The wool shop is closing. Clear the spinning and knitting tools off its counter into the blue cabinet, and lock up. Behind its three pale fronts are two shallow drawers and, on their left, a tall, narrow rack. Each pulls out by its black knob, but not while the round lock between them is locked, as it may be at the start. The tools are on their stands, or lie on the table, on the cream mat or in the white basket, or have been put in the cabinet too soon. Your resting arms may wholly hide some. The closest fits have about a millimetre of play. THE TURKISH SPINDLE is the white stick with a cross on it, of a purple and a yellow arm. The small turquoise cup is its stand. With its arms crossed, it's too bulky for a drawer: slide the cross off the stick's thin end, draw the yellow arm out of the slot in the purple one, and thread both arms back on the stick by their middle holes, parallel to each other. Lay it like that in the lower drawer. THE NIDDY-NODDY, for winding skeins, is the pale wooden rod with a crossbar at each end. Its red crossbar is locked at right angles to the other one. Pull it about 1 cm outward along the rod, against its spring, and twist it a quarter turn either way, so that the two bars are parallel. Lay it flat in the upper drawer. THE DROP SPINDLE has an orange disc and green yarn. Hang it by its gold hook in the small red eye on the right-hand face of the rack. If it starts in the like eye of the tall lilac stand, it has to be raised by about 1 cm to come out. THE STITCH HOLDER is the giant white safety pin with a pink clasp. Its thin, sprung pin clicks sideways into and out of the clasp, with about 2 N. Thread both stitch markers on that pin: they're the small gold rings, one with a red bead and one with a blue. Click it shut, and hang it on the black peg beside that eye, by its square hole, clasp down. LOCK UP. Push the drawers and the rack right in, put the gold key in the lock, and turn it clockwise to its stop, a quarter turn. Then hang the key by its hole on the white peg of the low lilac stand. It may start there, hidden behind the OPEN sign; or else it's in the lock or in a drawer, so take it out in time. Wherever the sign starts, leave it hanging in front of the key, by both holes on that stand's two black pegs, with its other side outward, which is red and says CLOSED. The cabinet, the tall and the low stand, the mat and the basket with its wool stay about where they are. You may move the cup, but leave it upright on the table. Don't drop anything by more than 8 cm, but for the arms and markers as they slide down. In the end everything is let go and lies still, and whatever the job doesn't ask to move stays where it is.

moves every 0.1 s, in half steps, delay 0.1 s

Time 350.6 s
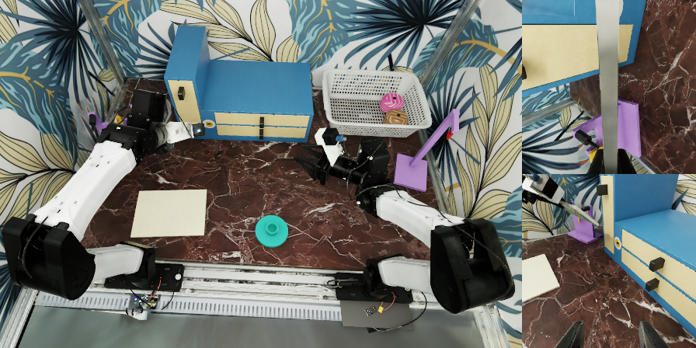C559 R535664364417520551552499585039 L445657386493565576511576436007

L559484519544490495494
L566484523544494493494
L568484525545492492494
L559486524541492492494
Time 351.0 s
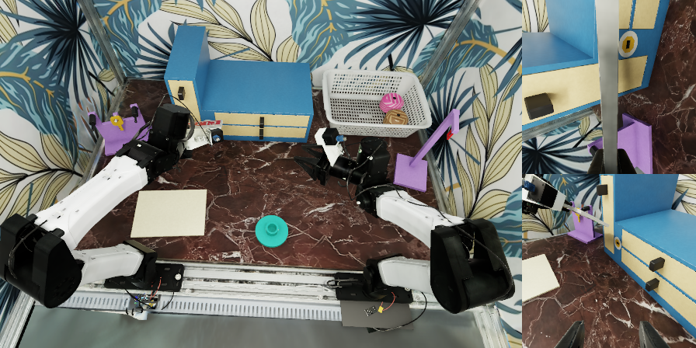C559 R535664364417520551552499585039 L458657386496551586509586450007

L564490528541494492494
L568496534540496494494
L546500529531494494494
L544498530530496496494
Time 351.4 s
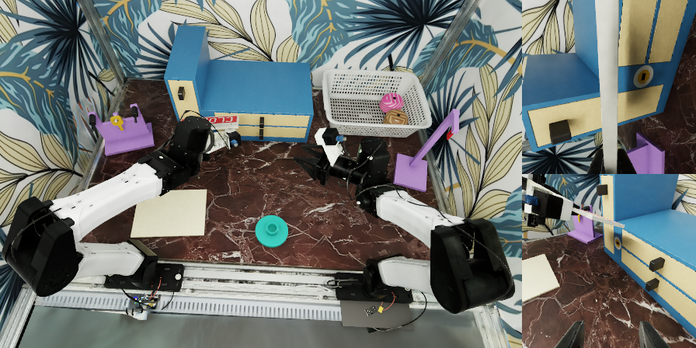C559 R535664364417520551552499585039 L470657387499538593507592462007

L543494532530496496494
L548500534529498498494
L551506533526500501494
L540498533527498499494
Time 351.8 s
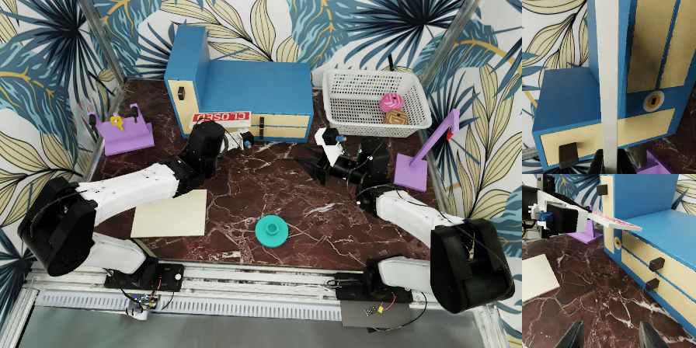C559 R535664364417520551552499585040 L478657391500528596506596472007

L535492535528496497494
L534488537528496497494
L536488538528498497494
L538482543528498495494
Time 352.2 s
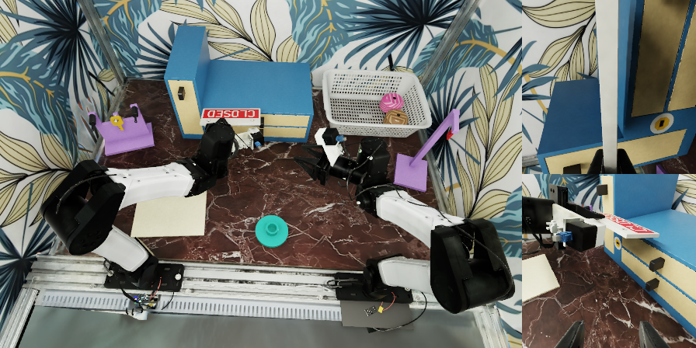C559 R535664364417520551552499585040 L483659395500520598503598480007

L541474546529500493494
L544470550531500494494
L543472552531500494494
L541480551528500495494
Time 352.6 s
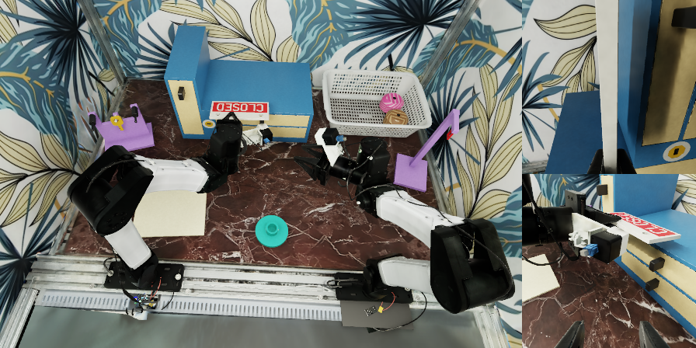C559 R535664364417520551552499585040 L490658402501510600501600490007

L536486547524500495494
L527488538522500494494
L520496529518500495494
L514504522513500495494
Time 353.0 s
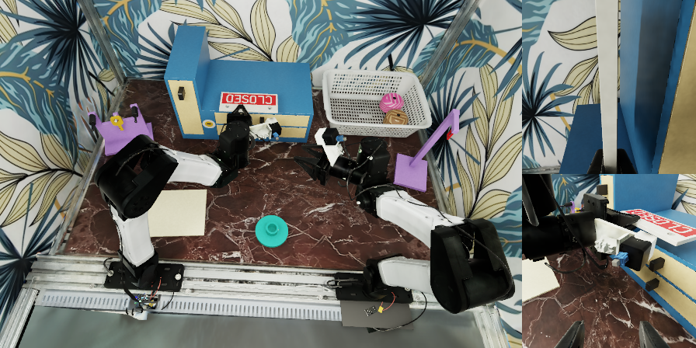C559 R535664364417520551552499585040 L496657408502501600500600499007

L510512517511500496494
L508514517508500497494
L505512513508500497494
L503514512506500496494
